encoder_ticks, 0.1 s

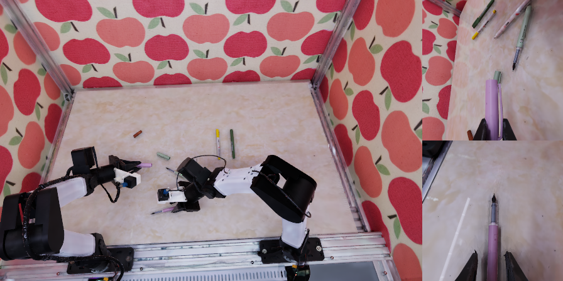R joints 55 105 51 -3 -30 -37, 160 75 28, -15 67 -72, 98 20 -1, 30. L joints 7 83 27 5 55 105, 299 204 78, 46 -77 -45, -63 7 -77, 16. Camera -137 -44 913, 53 -2 -84, -5 -100 -1
2674,3243,2632,2014,1703,1625,30,2133,2988,2356,2110,2674,3238,16

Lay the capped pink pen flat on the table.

2675,3271,2612,2074,1710,1641,27,2133,2988,2356,2110,2674,3238,0
